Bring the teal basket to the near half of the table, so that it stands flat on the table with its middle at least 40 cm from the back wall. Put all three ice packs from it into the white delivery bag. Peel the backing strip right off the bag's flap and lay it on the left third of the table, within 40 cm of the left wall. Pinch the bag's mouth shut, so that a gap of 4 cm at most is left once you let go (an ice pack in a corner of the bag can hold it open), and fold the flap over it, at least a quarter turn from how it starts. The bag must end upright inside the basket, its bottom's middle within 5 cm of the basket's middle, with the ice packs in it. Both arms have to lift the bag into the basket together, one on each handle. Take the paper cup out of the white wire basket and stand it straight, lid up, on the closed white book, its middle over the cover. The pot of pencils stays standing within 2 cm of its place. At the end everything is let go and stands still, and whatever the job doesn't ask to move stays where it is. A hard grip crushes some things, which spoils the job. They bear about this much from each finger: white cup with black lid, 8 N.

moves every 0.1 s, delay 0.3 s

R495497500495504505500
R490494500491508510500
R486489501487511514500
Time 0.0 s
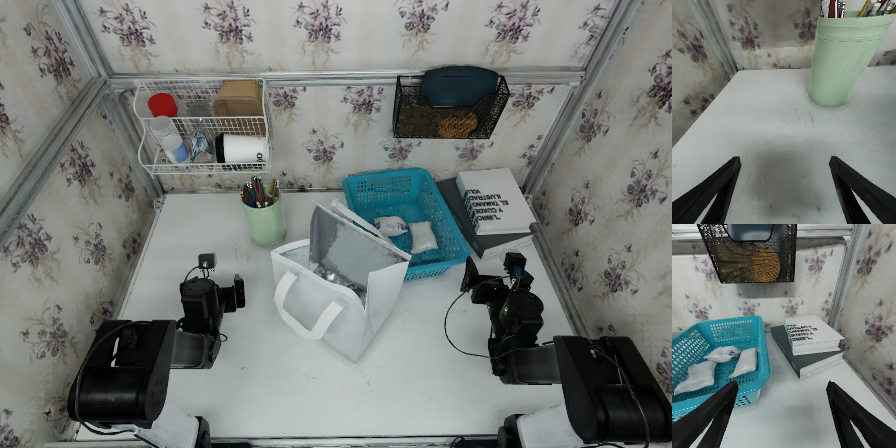C549 R586683384508507599599507492089 L429699380484542589599512512089

R489490502485514517500
R493501500480517518500
R494511496476517518500
R494513494475518517500
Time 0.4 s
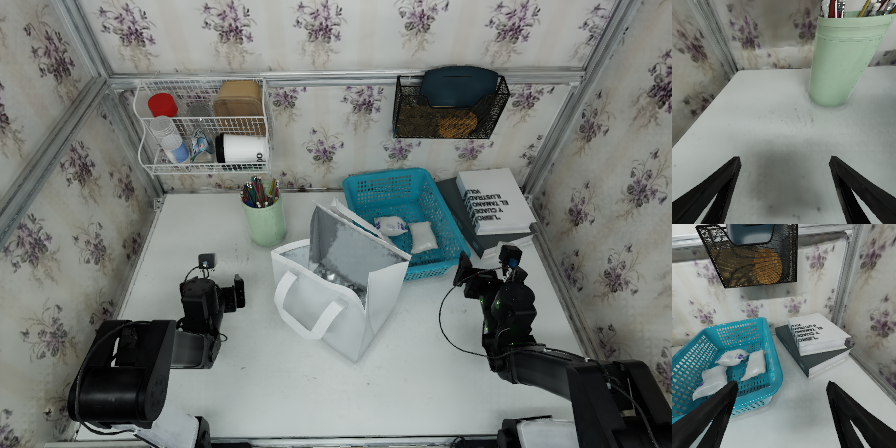C549 R580678385509512599598515489089 L429699380484542589599512512089

R495509492477518517500
R494506491478518517500
R493508491478518517500
R492512490477517516500
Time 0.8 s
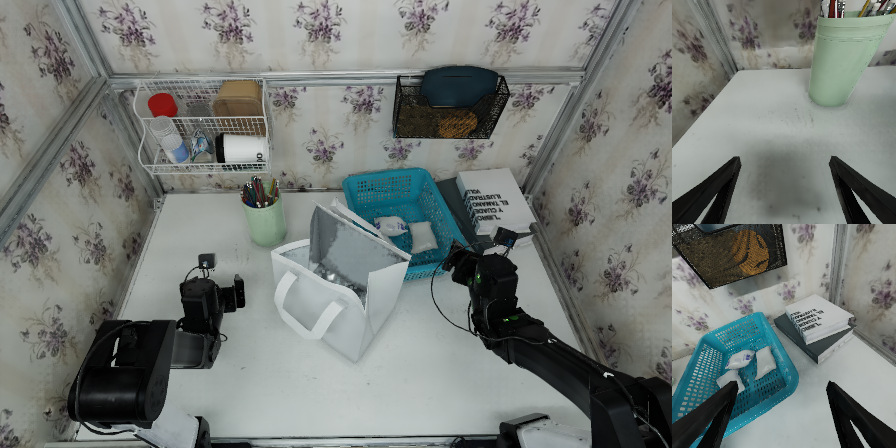C549 R576675387517531593592529474089 L429699380484542589599512512089

R492514489477517516500
R492514488478517516500
R491512488479517515500
R489512487479516516493
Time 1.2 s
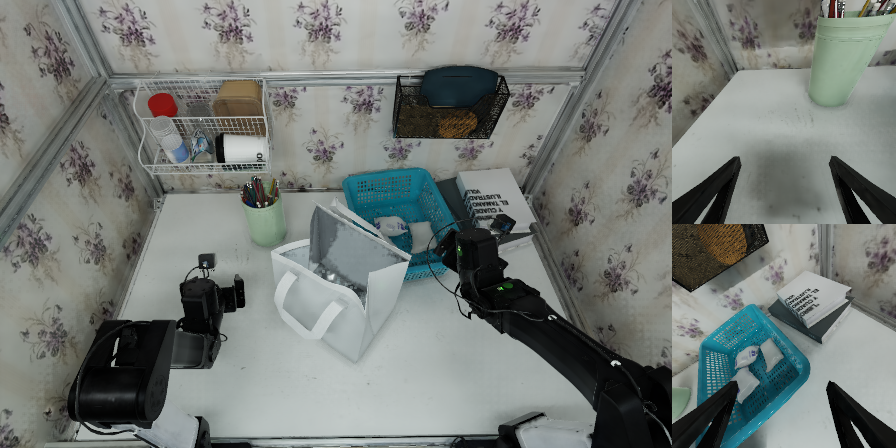C549 R571674388521551584581538456089 L429699380484542589599512512089

R487512487479516516493
R486513486479515516492
R485515486479515516495
R484517485479514517493
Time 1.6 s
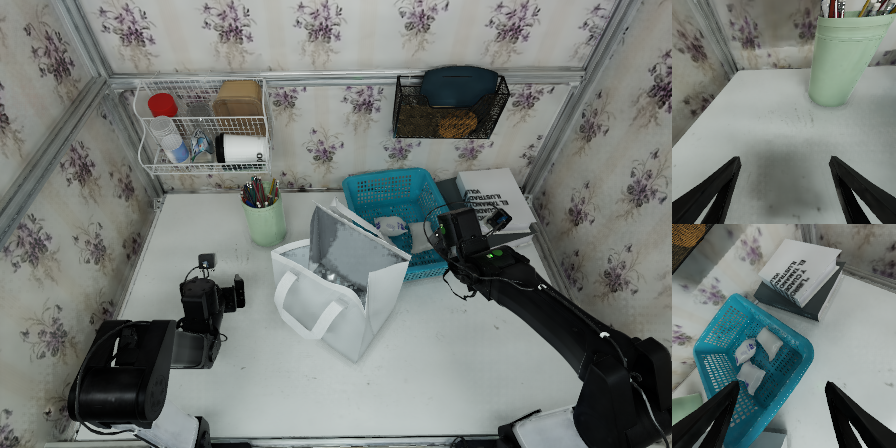C549 R568675388522568570567541438084 L429699380484542589599512512089

R484517485479514517495
R483516485479514517485
R484515486479514517487
R486515487480514516493
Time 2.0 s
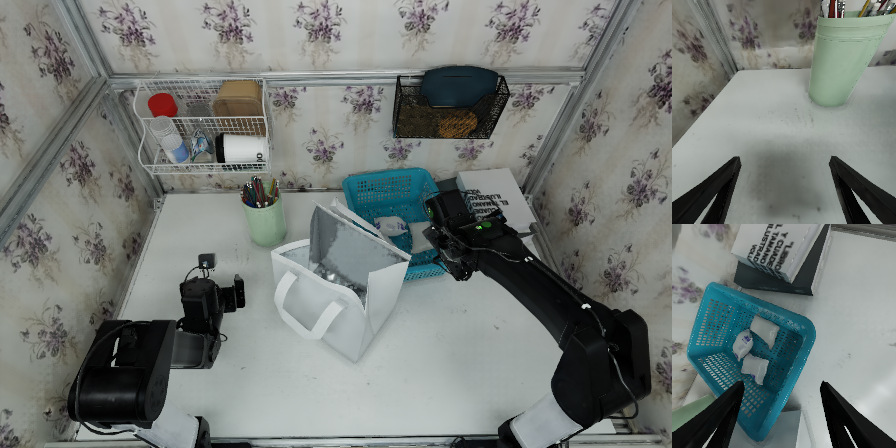C549 R563678388518582555550540424075 L429699380484542589599512512089

R488514486481513514500
R492512487483511511500
R496508488487508507500
R497506489489507506500
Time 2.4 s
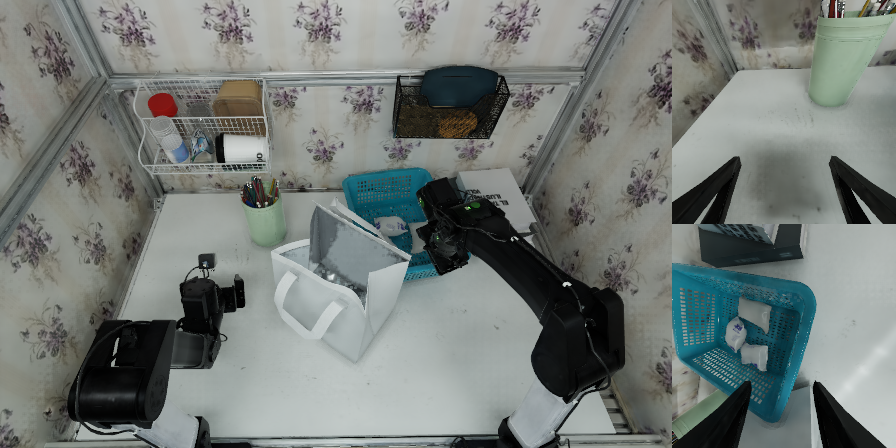C549 R556682388507592539535534413061 L429699380484542589599512512089

R497506490489507506500
R496506492488508507500
R495508493488508507500
R497507492489506505500
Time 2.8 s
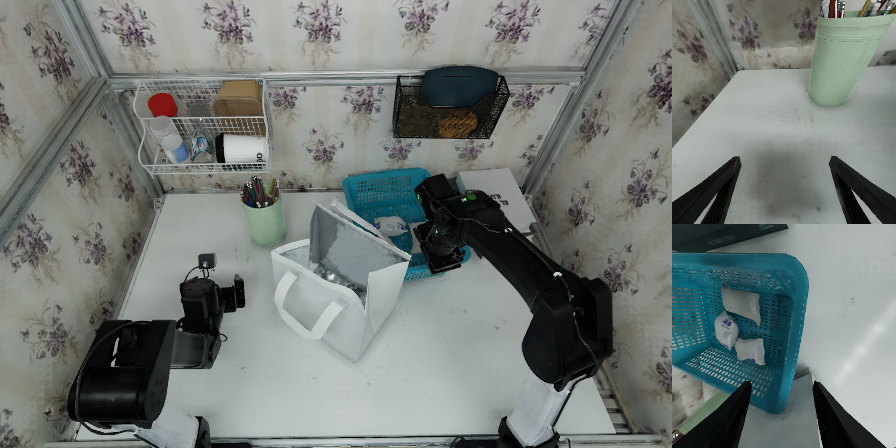C549 R553684387501595530526529408061 L429699380484542589599512512089

R500505491492504502500
R503503491494503500500
R504502493495503499500
R504502493495502499500
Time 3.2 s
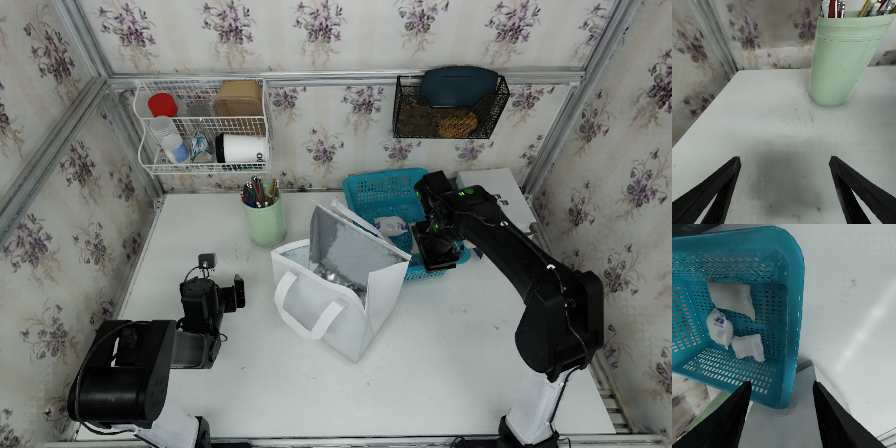C549 R551686387495597524519524405061 L429699380484542589599512512089

R505502493495502499500
R504502495496502499500
R503502496497501499500
R502501498
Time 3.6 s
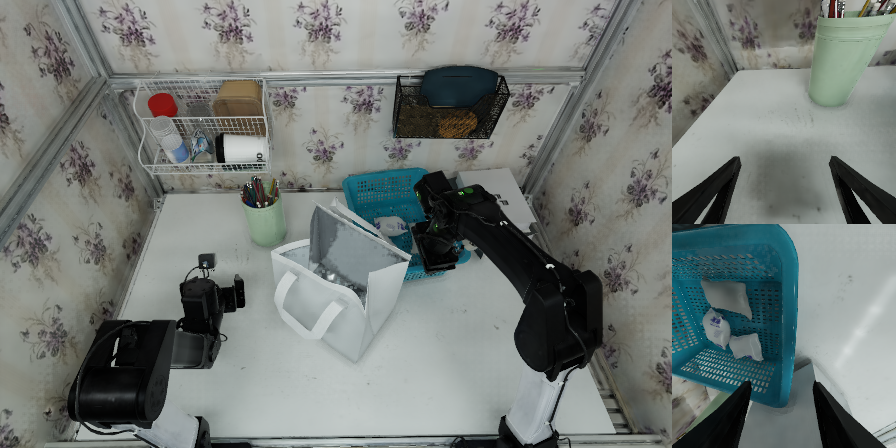C549 R551686386495597522517522404061 L429699380484542589599512512089

hold
hold
hold
hold
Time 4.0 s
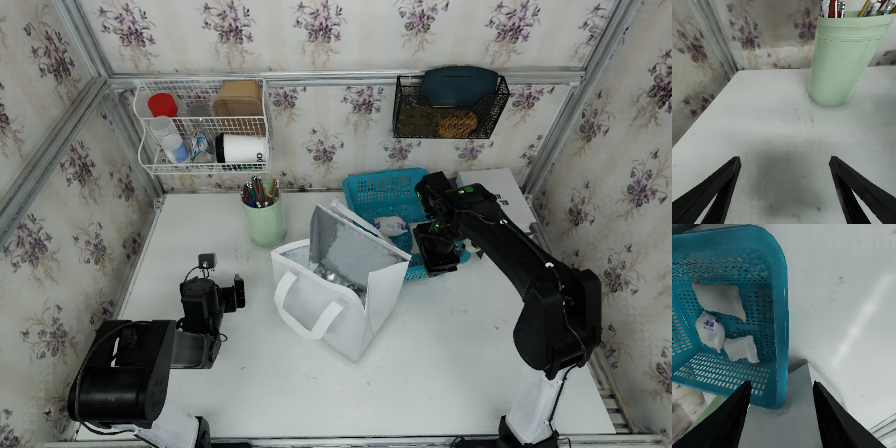C549 R552686384496598519516519403061 L429699380484542589599512512089

hold
R501512504
R503523507
R503524506
R501528506
R498525507
R498523507
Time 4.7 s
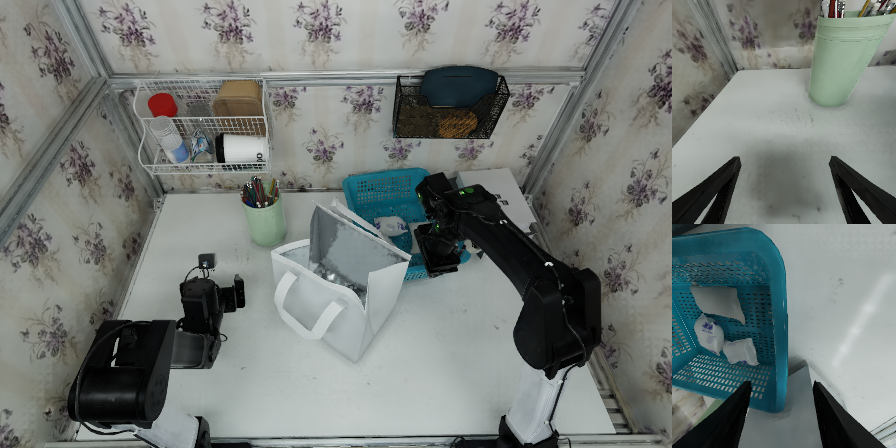C549 R553689385496598518515518403061 L429699380484542589599512512089

R498518505
R499516505
R498515504
R499516502
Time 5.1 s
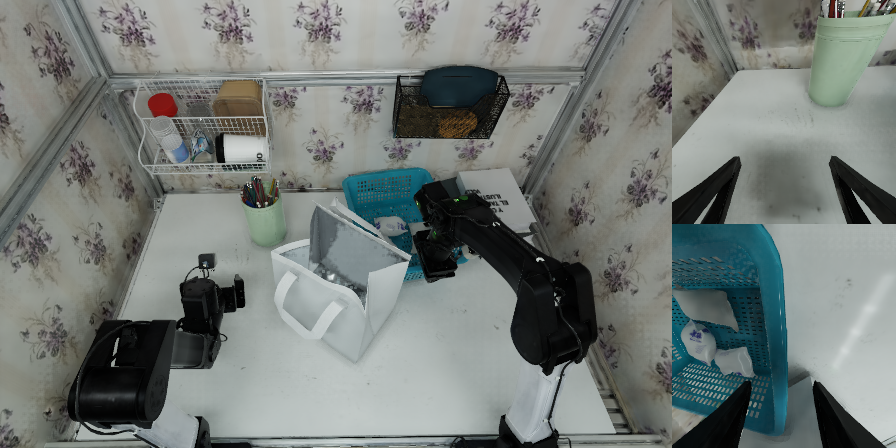C549 R553696386496598518515518403061 L429699380484542589599512512089

R499517501
R499516501
R499515502
R499514502
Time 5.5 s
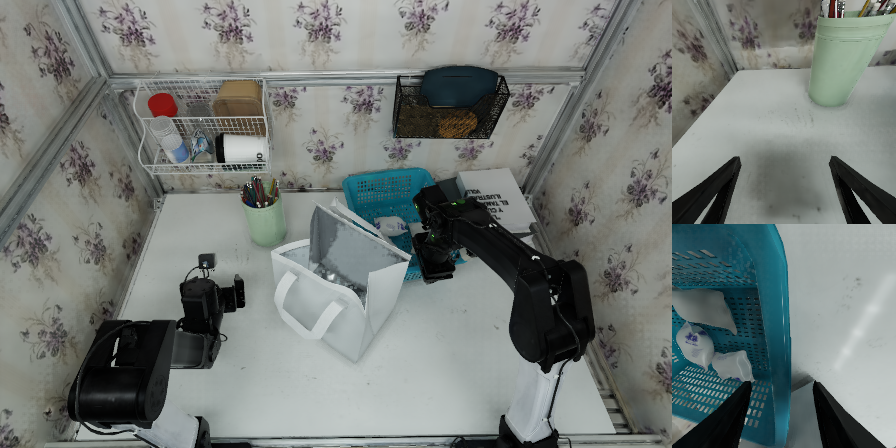C549 R553699387496598518515519403061 L429699380484542589599512512089

R500511500500499500495
R500509499500499500495
R500507498500499500490
R500506498500499500490
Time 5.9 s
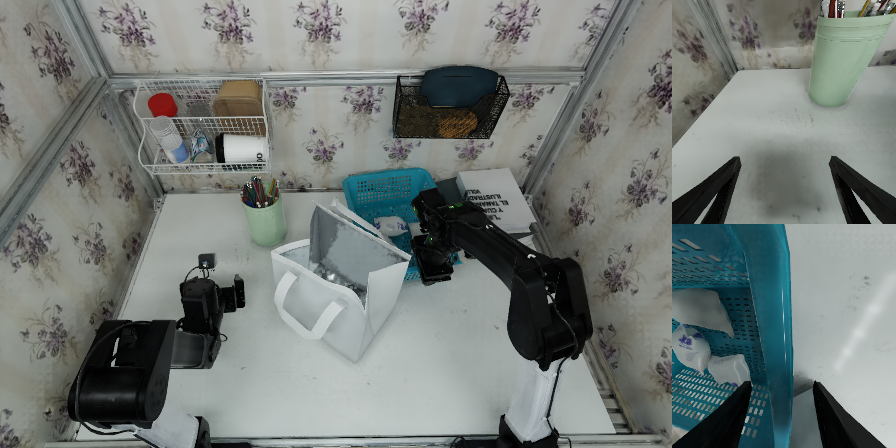C549 R553702388496598518515519403060 L429699380484542589599512512089

R500506498500499500490
R500506498500499500490
R500504498500499500490
R500501500500499500490
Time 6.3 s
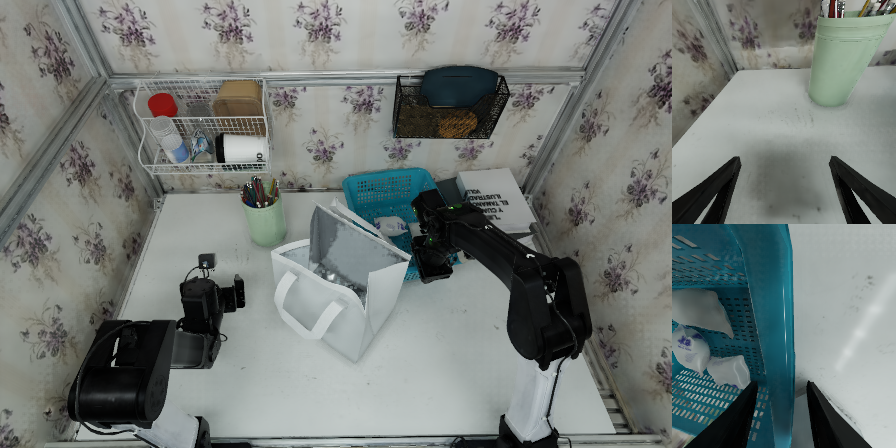C549 R553702388496598519515519403047 L429699380484542589599512512089

R500499501500499500490
R500499501500500500490
R500499500500500500490
R500499500500500500490
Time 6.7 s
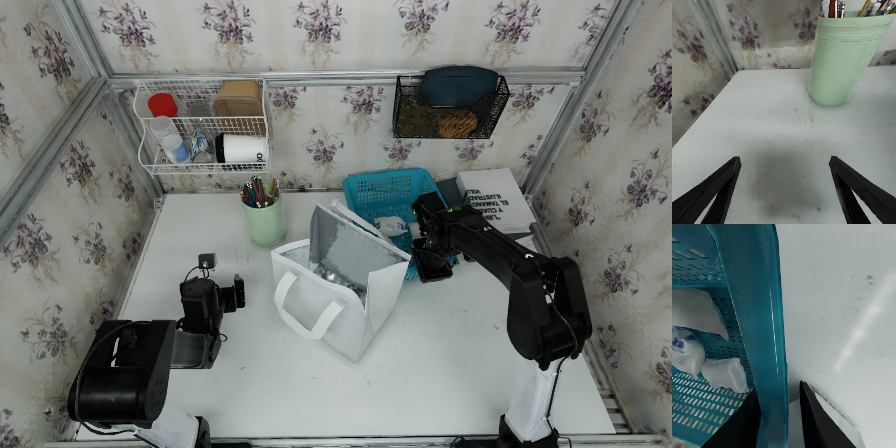C549 R553704388496598518515518403032 L429699380484542589599512512089

R500499499500500500490
R500499498499500499491
R501500496498500499493
R501500495498500499494
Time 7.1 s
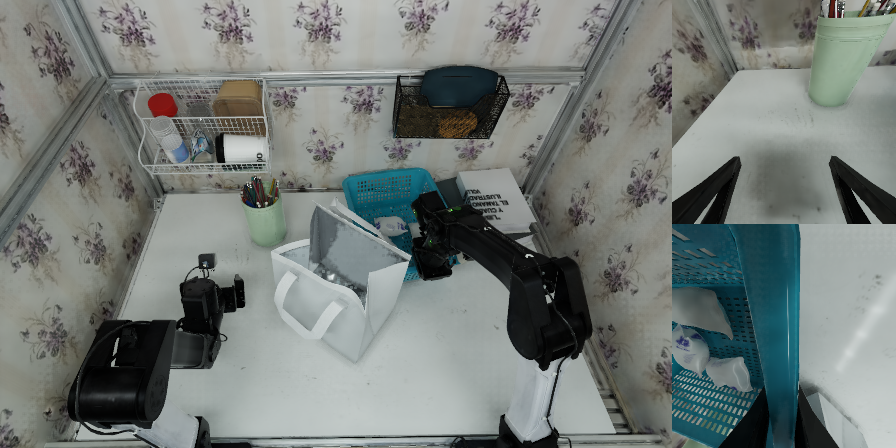C549 R553703389495598520515521403017 L429699380484542589599512512089

R501500495498500499495
R501500496498500499495
R501500496498500499505
R501500496
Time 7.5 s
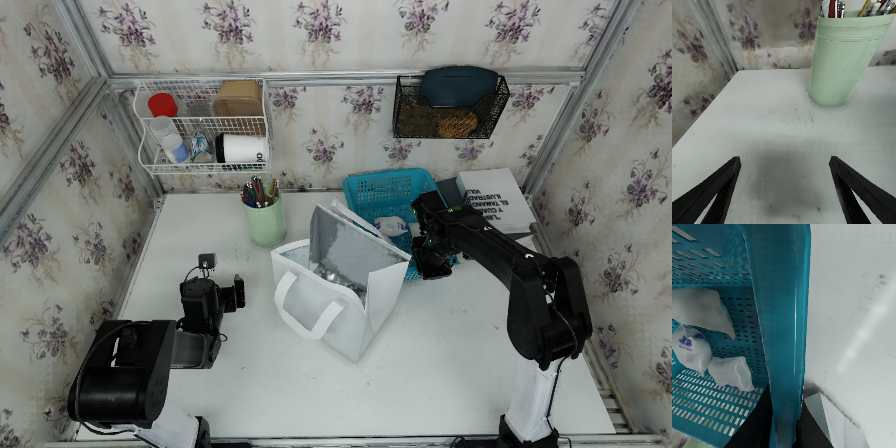C549 R553703390495598521515521403014 L429699380484542589599512512089

R502500496
R502501496
R502501497
R501501497
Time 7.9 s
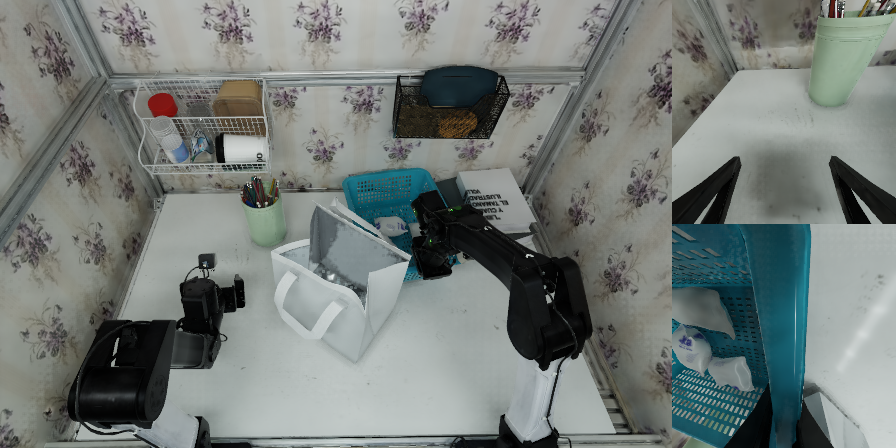C549 R553703389495598520515521403014 L429699380484542589599512512089

R501501497
R501501497
R502502497
R502502498
R502502498
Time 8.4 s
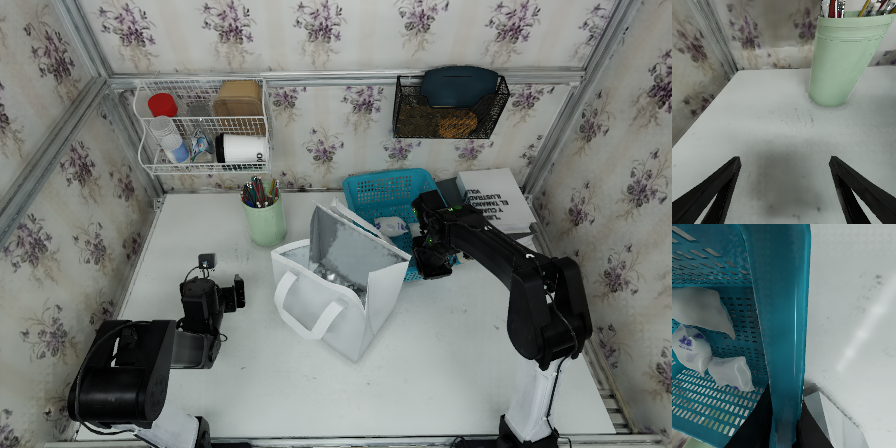C549 R553703389495598520515521403014 L429699380484542589599512512089

R501502497
R501502497
R509502496499497499500
R518501495499494499500
R525502493499491499500
R529501491499489500500
R529500490500489500500
R527500490500489500500
R526499487500490500500
R526499484500491500500
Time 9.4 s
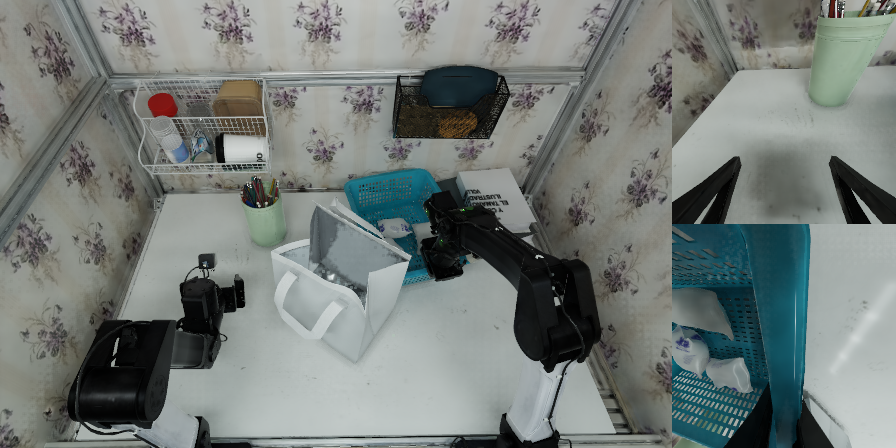C549 R559703388495598519522520404014 L429699380484542589599512512089

R526499479500492501500
R525499475500492501500
R524499471501493501500
R522499468501494501500
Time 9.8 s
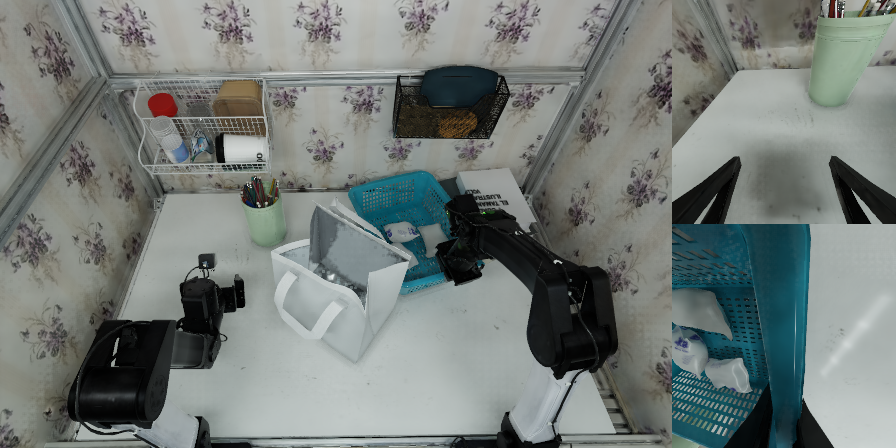C549 R567703385493598518530519407014 L429699380484542589599512512089

R520500464501496501500
R519499461501497501500
R518499460
R518499459
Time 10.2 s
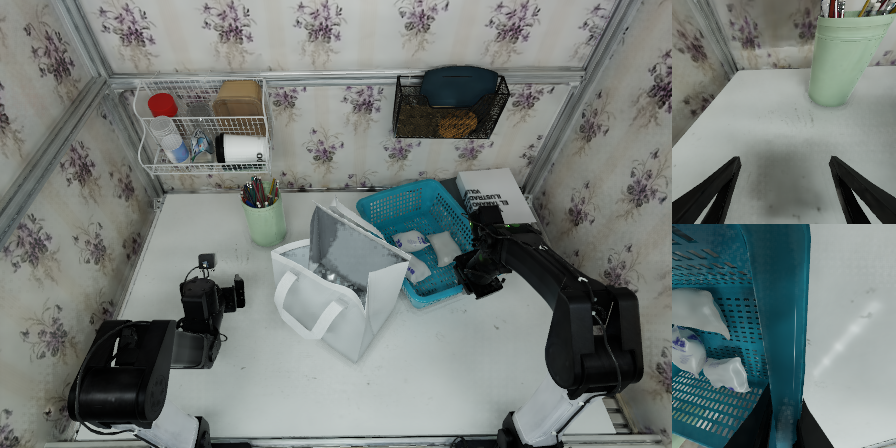C549 R575703375492598518534519408014 L429699380484542589599512512089

R518499460
R517499460
R517499460
R517499460
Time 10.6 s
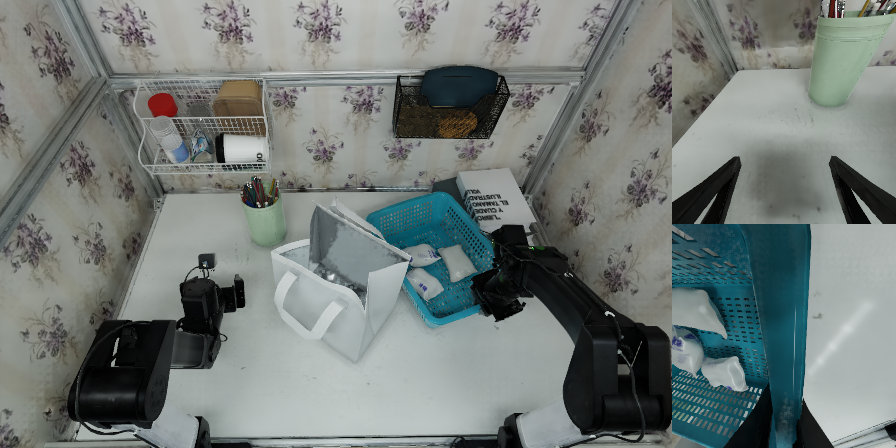C549 R582703362492598517535519408014 L429699380484542589599512512089

R516499463502497500500
R514499468502497500500
R511500475502497500500
R507500486502497500500
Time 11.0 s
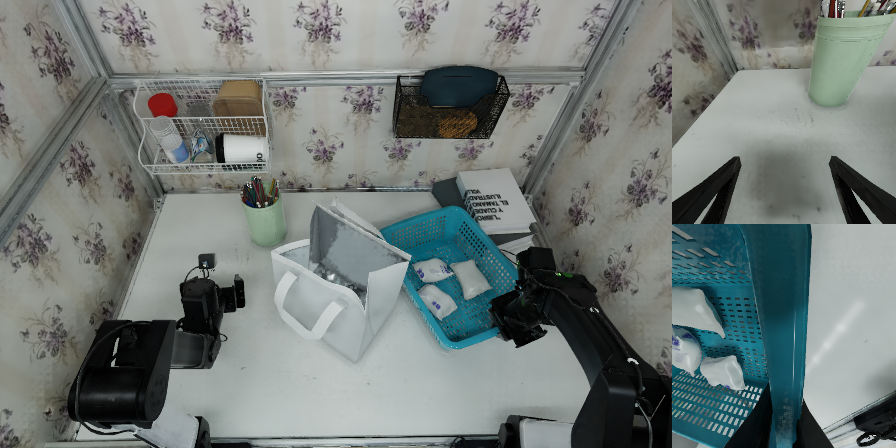C549 R588703348492598517534519408014 L429699380484542589599512512089

R506500490503497500500
R505501491503497500500
R505501490503498499500
R505500491502498499500
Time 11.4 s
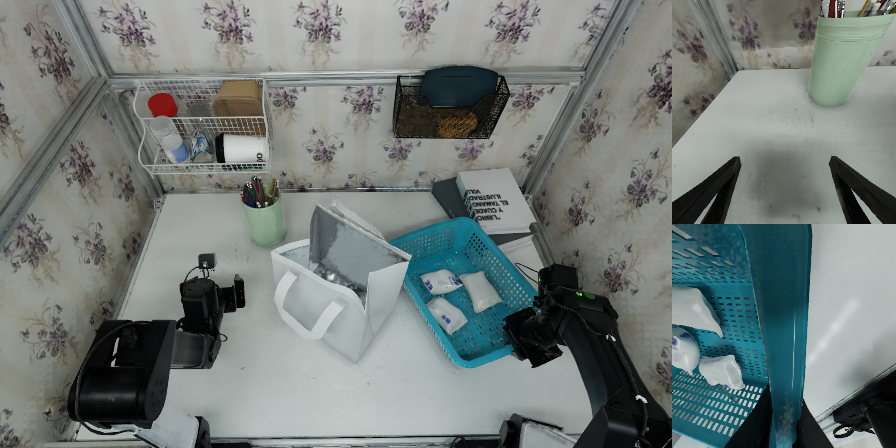C549 R592703340491598517535519408014 L429699380484542589599512512089

R505500493502498499500
R505501494502498499500
R505501494503498499500
R505501493
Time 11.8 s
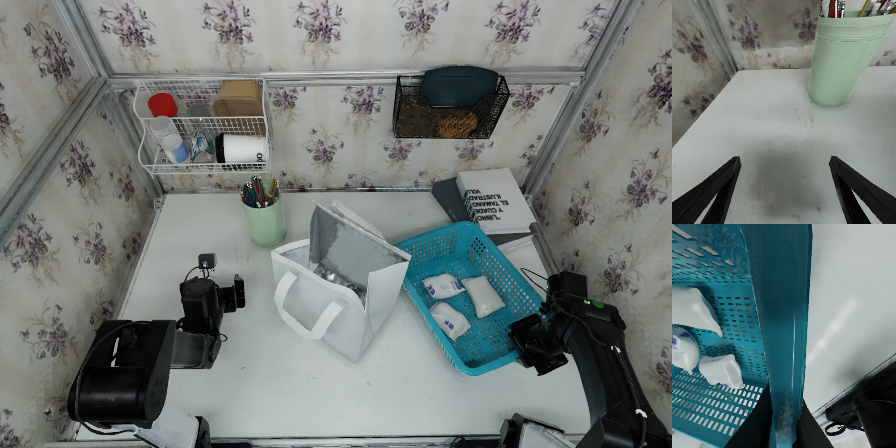C549 R593702336491598517535519408014 L429699380484542589599512512089

R504501495
R503501499
R502501502
R502501503
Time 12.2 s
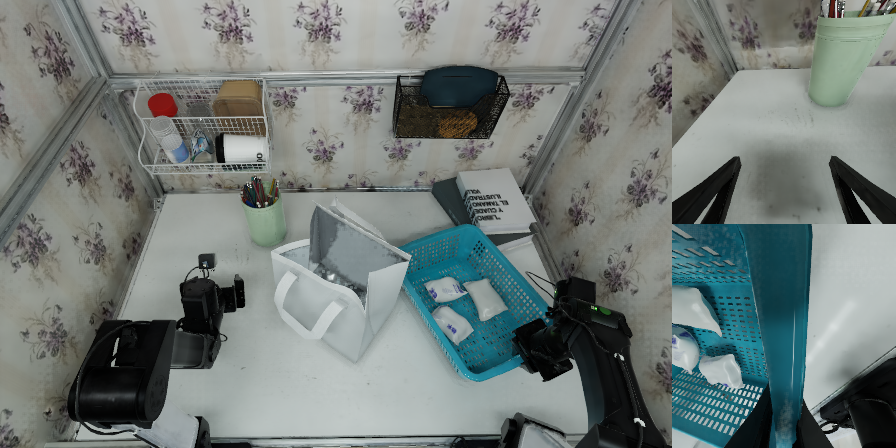C549 R594702333491598517535519408014 L429699380484542589599512512089

R502501503
R502501503
R502501503
R502501503
R502500504
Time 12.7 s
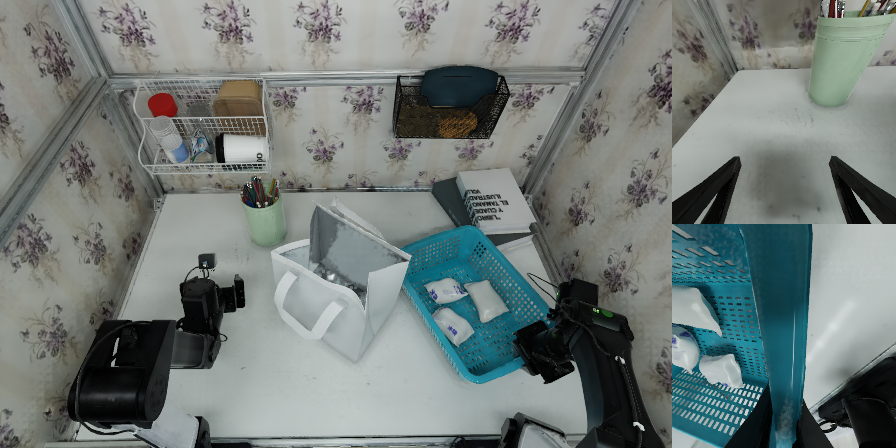C549 R594702333491598517535519409014 L429699380484542589599512512089

R502500504
R502499504
R502499504
R502499504
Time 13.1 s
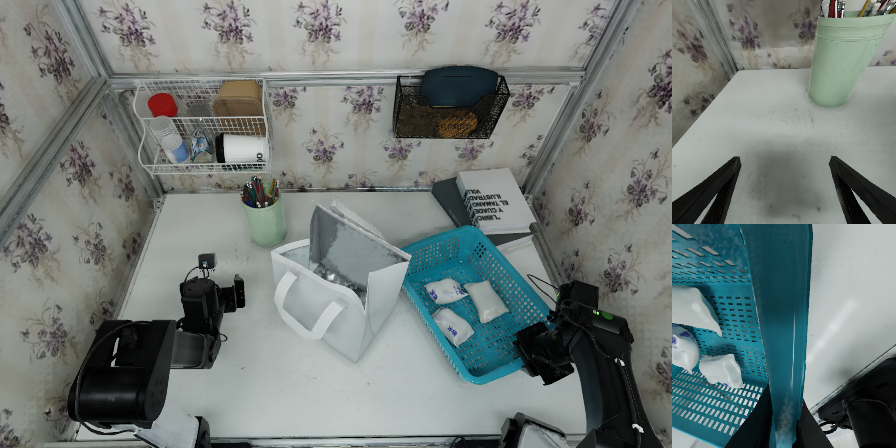C549 R594703332490598518535520409014 L429699380484542589599512512089

R502499504
R503499503501500499514 L500485500
R503499503501500499506 L500470500
R501498505 L500455501
R499498506502502501500 L500462504
R499498506502503501518 L500468502
R500497506502503501518 L501475499495500499500
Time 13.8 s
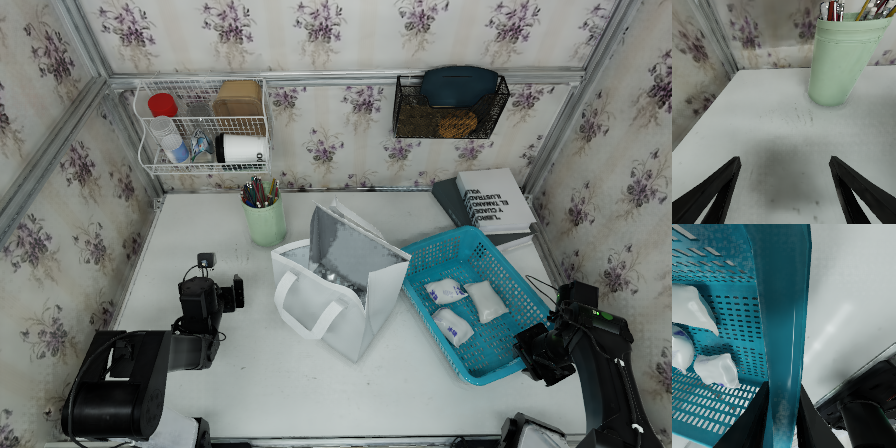C549 R595703332492598516539518409022 L429695379484542589599512512089

R500497505502503501510 L501465499496500498500
R499497504502502501500 L501468501
R500494504502501501523 L502467501499501497490
R500491504502501500523 L503470500497501496490
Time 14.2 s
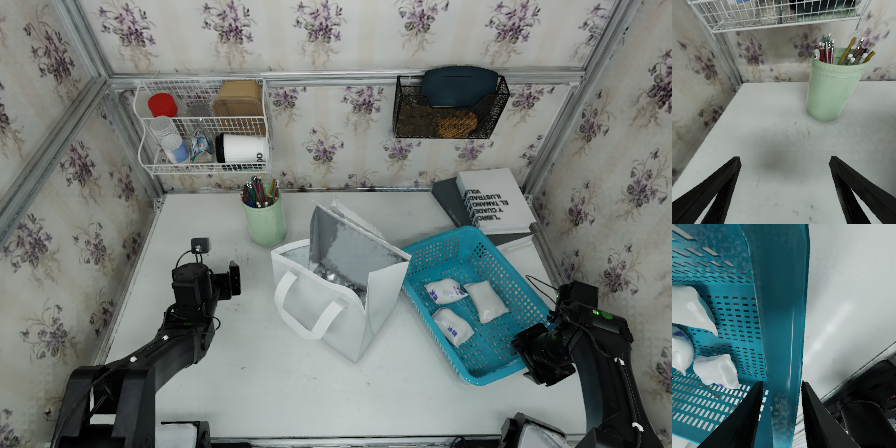C549 R595703332492598516538518409037 L429683380484541590599512512089

R500489503502500500512 L505460501497502495494
R500492502 L505464501500502496500
R499481500 L506457501500502494488
R498469498 L508453500498503492489
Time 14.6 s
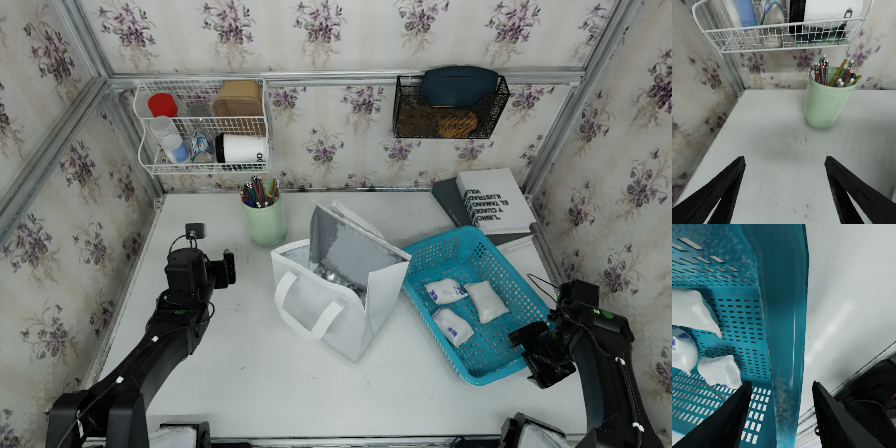C549 R595702333493598517536519409060 L430673381485542590599511512079

R494453500501497502500 L509442506499503491477
R489446498501495503500 L510437511501504490482
R477450497503490506500 L509452519499503491490
R467456496504486509500 L508469526496503492500
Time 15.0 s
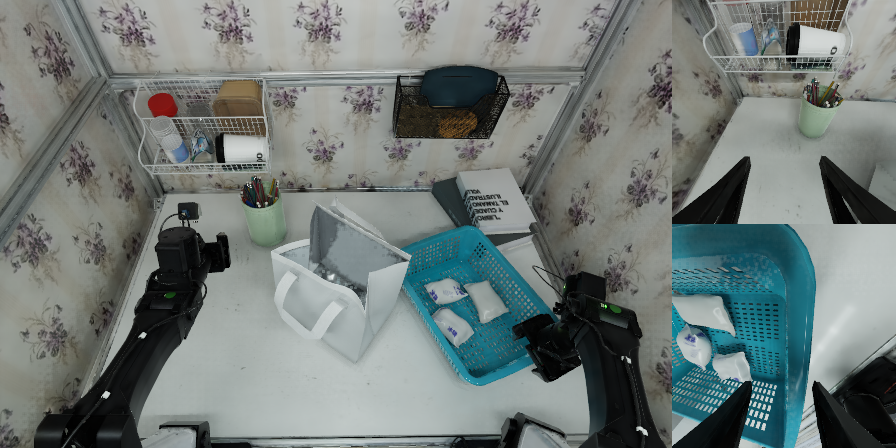C549 R596695335494598521536521409060 L431658383488541590599506510064

R462464497505483511500 L505485534494502493500
R462465498506482510500 L504489537496502495500
R469473499506485508500 L503490531498502496500
R472474501508485507500 L502491532499501497500
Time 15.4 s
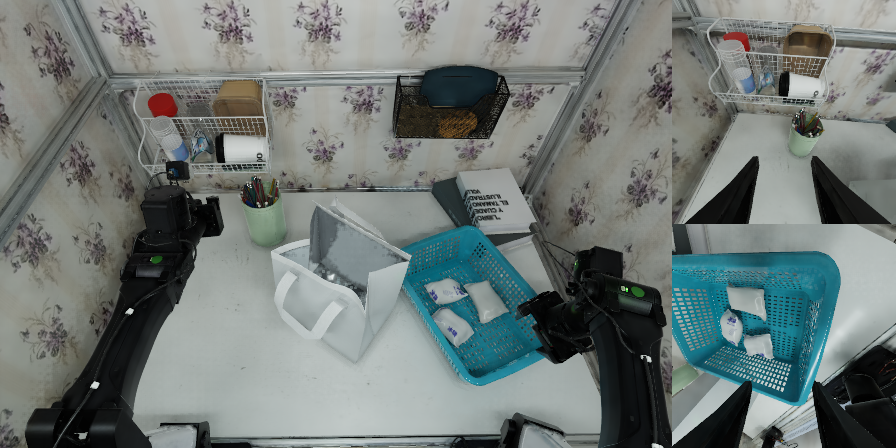C549 R591678337489596527543529415060 L433640390494539592600499508051

R473475501509485507500 L501491536
R473472503510485507500 L500490540
R472470504511484507500 L500494543
R472471504511484507500 L500496543
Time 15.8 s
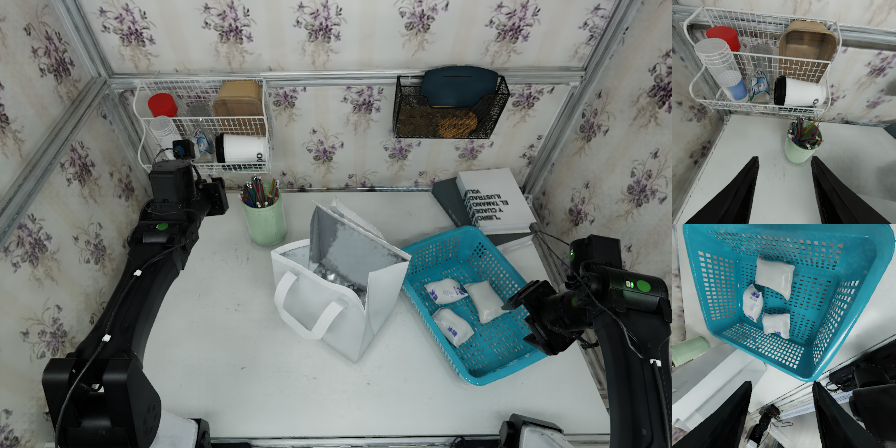C549 R581669338478592532552539424060 L434639402496543590600496507051

R471471504511484507500 L500495545
R479480502507488505500 L500495530
R480480502507488505500 L500495530
R479479502507487506500 L500495533
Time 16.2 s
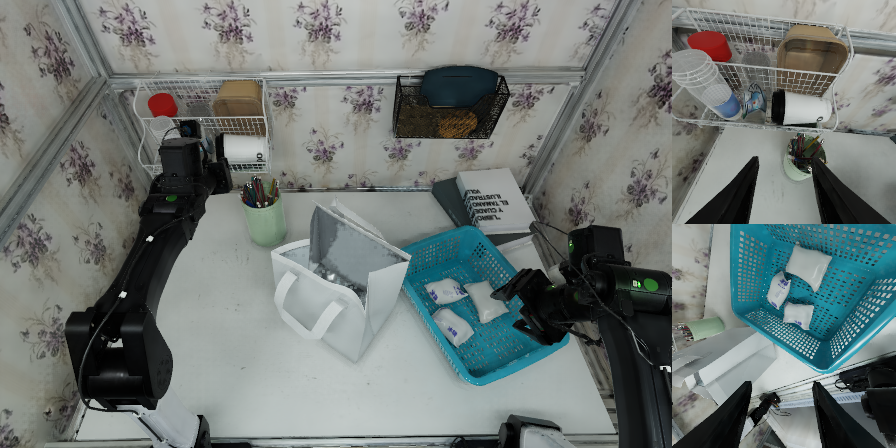C549 R573659340468587538559550436060 L434639416496543590600496507051

R474474503508485506500 L500493544
R480480502506488505500 L500499532
R476477501507486506500 L500504516
R473473501508483507500 L501502503
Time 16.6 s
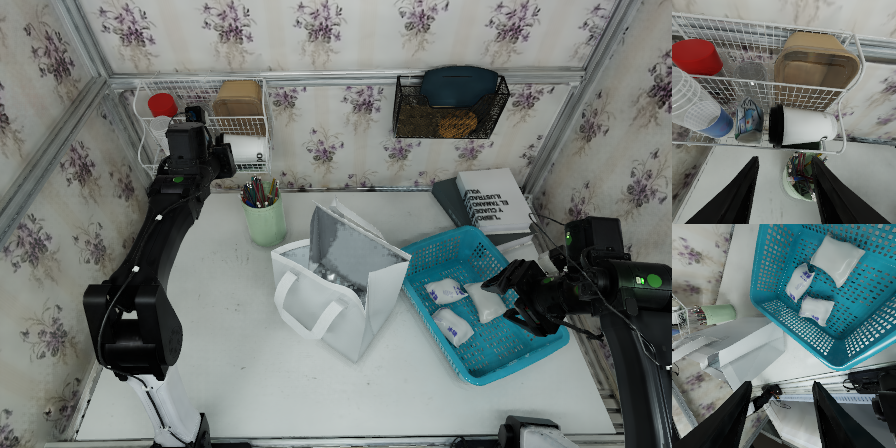C549 R567653341460582540562557446060 L434638427496542591600496507051

R475476500508485507500 L501496501
R473473500509483508500 L500494502
R470471498510481508500 L500495502
R464465498512478510506 L500497502
